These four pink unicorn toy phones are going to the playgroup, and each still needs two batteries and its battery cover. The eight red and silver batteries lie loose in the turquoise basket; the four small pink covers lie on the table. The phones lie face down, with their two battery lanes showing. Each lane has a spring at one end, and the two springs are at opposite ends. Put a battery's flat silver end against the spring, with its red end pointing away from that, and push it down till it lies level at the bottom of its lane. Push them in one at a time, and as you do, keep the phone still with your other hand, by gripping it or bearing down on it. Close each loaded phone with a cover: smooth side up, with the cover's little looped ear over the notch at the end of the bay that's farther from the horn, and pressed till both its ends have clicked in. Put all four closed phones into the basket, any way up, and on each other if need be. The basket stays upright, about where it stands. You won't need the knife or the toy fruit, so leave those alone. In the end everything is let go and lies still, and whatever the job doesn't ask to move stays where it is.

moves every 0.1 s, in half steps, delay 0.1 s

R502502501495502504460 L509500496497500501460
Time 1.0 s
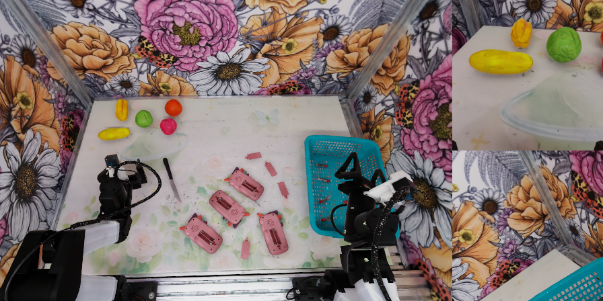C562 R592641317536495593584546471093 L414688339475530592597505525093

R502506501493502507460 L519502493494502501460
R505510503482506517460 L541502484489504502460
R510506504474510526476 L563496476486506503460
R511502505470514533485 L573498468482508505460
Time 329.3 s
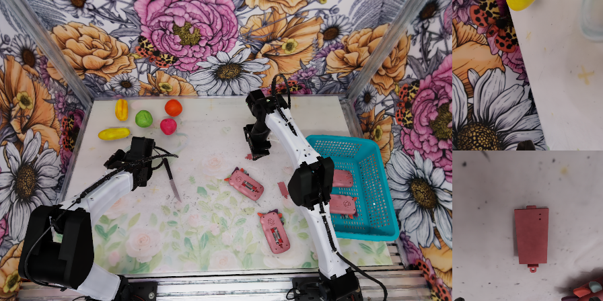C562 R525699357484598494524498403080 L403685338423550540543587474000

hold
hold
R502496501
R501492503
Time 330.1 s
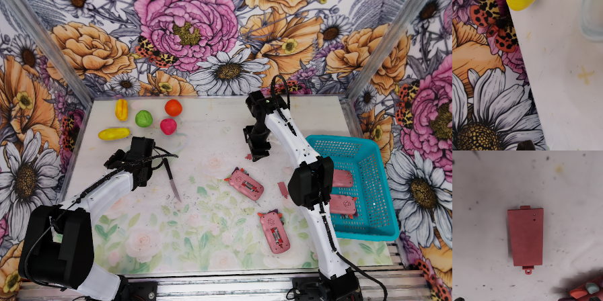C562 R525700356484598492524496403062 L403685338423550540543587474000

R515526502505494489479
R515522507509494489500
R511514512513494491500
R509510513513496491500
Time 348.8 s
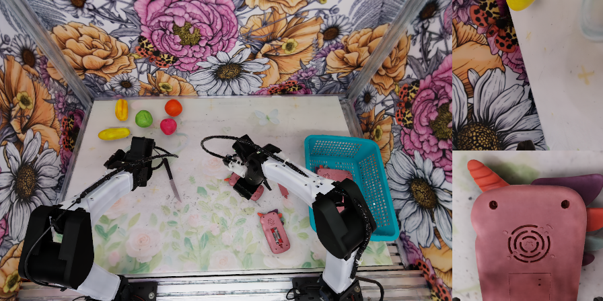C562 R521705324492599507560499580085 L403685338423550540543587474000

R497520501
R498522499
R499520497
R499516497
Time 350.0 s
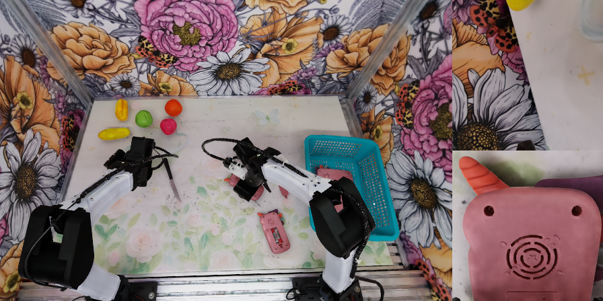C562 R521709323490599507559500581085 L403685338423550540543587474000

hold
hold
hold
R501498498500500500460
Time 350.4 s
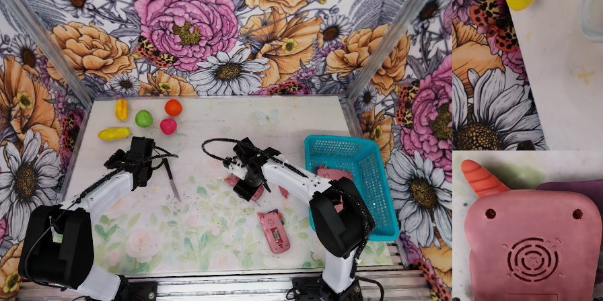C562 R521709324490599507559500581085 L403685338423550540543587474000

R502498501500500500460
R500498500500500500460
R500498500500500500460
R500498500500500500460
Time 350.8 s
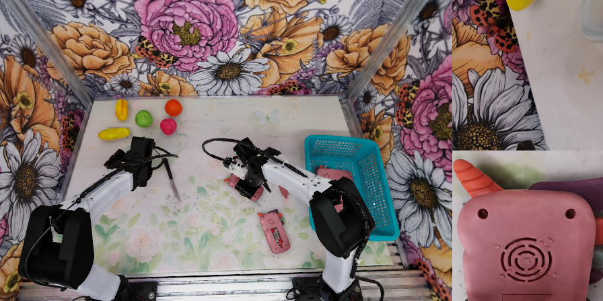C562 R521709324490599507559500581067 L403685338423550540543587474000

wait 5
R500482500
R500468500
R502434501500514500490
R500402500500528500490
R497378508502542501490
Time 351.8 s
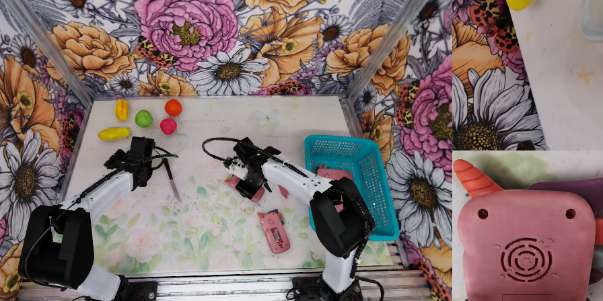C562 R521707322491600505560502580067 L403685338423550540543587474000

R496368510504552500490
R510378506503558499490
R524394499499562497490
R541412495499562494490
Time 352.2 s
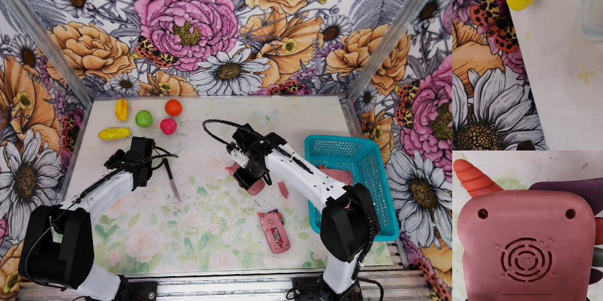C562 R520690324491599506579503562067 L403685338423550540543587474000

R550420499500562496490
R571432507502564497490
R582440512507564497490
R590450515507562497490
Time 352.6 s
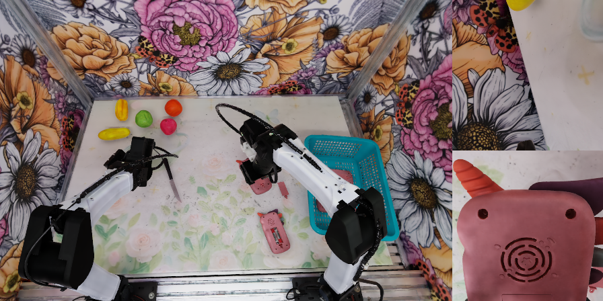C562 R527684324495600504592503540067 L403685338423550540543587474000

R591458513507560497490
R594470508505558496490
R597476505503558495490
R595476504503558495490
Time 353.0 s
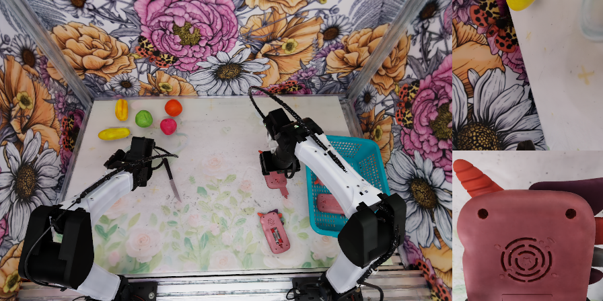C562 R543680327497600505600502507067 L403685338423550540543587474000

R594474505504558493490
R593474507504558493490
R594474505504556493490
R596476506504556493490
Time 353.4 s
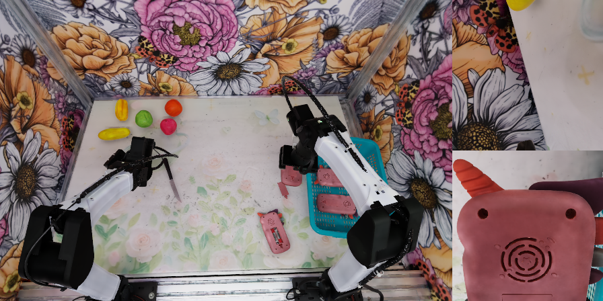C562 R557679329500600504598501478067 L403685338423550540543587474000

R597474505504556493490
R596472506505556492490
R594468508507556493490
R592466512508556491490
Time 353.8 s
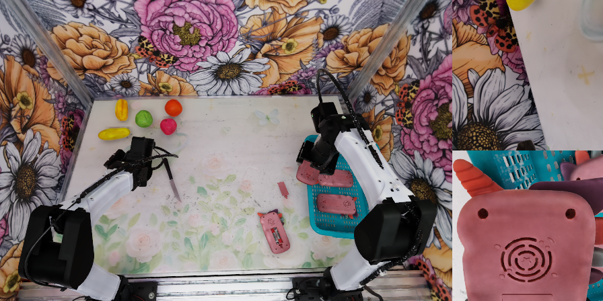C562 R571679329502600502589500455067 L403685338423550540543587474000

R594464517508556491490
R594466517508556491490
R594474517504556490490
R587494513501558491490
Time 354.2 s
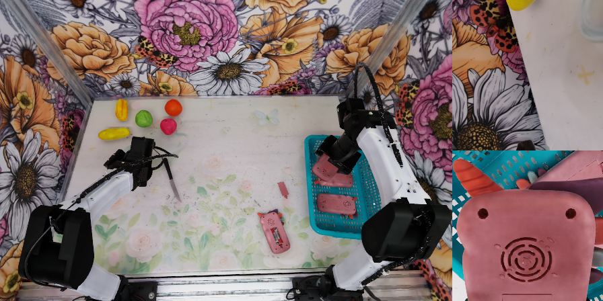C562 R587674331504600505570501429067 L403685338423550540543587474000

R580506513499558490490
R564522508499558490490
R554530513502558489490
R539548513505558489490
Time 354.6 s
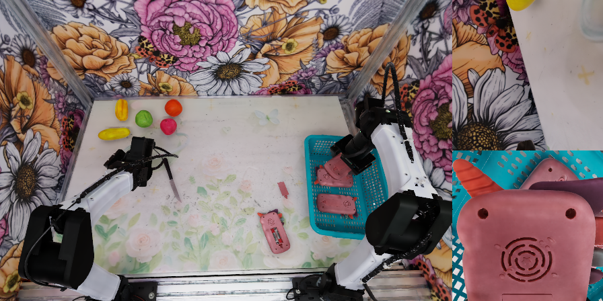C562 R596677332505600501551498414067 L403685338423550540543587474000

R530570512503558488490
R521586508502558489490
R517582514503556488490
R518562516506546487490
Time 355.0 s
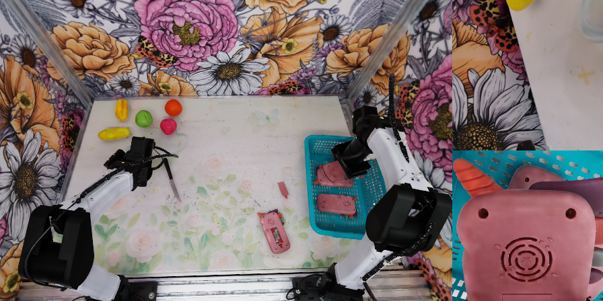C562 R598689331507600497524496403067 L403685338423550540543587474000

R517548518506540487490
R516540515506536487490
R515538510503532488490
R513534506502524489490
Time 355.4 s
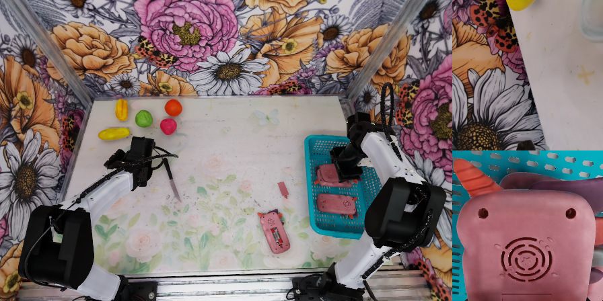C562 R599696332508600498506497400067 L403685338423550540543587474000

R513530506502520489490
R511526505500518488490
R511524505499516490490
R511526502499514490490
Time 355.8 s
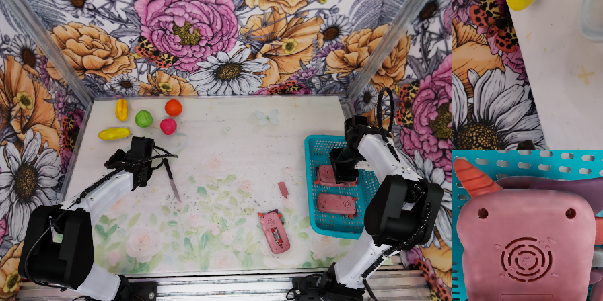C562 R599699333509600498499498400067 L403685338423550540543587474000

R509520501499512490490
R510518499498510489490
R511518502498510489490
R509516501496508491490
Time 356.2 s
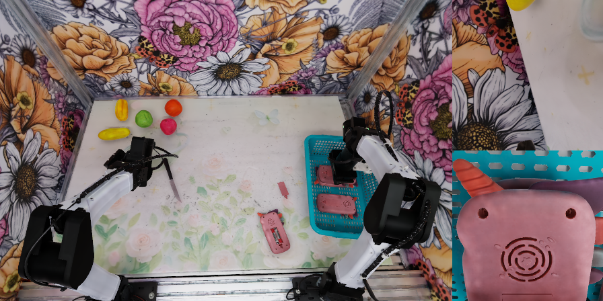C562 R599701333509600498494499400067 L403685338423550540543587474000

R508512498496506491490
R508510498496504491490
R507510497496502491490
R507510497496502491490
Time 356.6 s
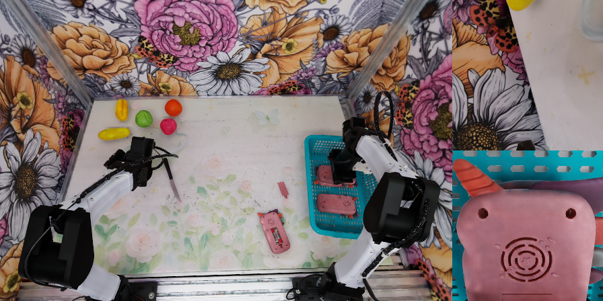C562 R600702333509600498491499400067 L403685338423550540543587474000

R507510497495502492490
R507510497497502493490
R507508497
R507506497
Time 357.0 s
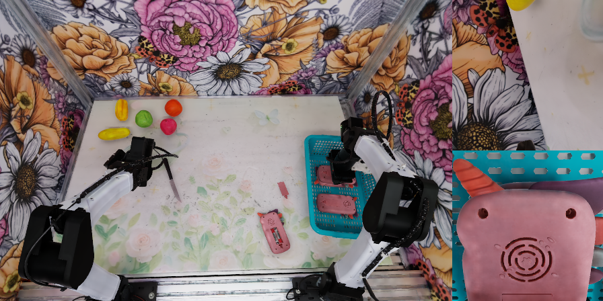C562 R600702334512599498491499400067 L403685338423550540543587474000

R505506496
R502506497
R502506497
R500504500500500500514
R497500501501500503514
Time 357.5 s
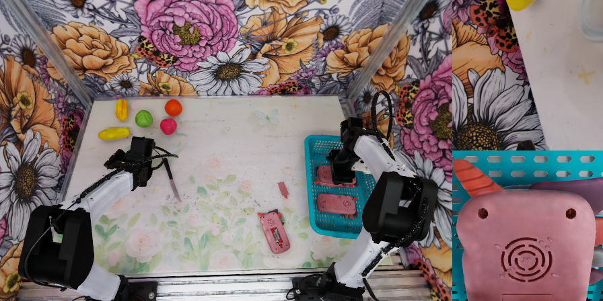C562 R600702334513599498491499400067 L403685338423550540543587474000

R496500502501498503513
R497492505
R496470507
R496454507
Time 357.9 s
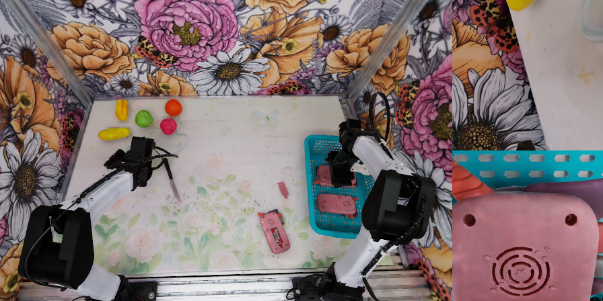C562 R600704333513599496491497400080 L403685338423550540543587474000

R496422507502484504500
R496388510502472504500
R497368512501458506500
R495366504498448506500
R485374490495444508500
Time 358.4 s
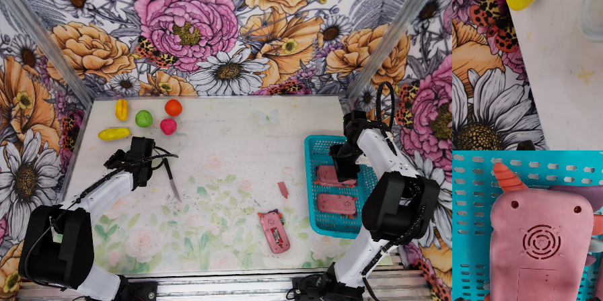C562 R601694336513599496502496400080 L403685338423550540543587474000

R479384482494440510500
R461400475492440512500
R448412474492438512500
R428426471494438513500
